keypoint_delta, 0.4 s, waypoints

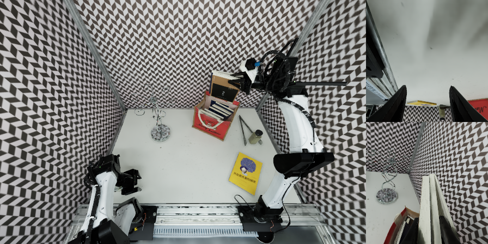R 220 335 518, -84 19 51, 40 -40 82, 23. L -236 718 167, 35 93 9, -21 -1 98, 54. Camera 796, -1 78 63, 100 1 0

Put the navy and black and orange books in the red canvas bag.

R505498510516487532499503493 L500500500499500504501501495
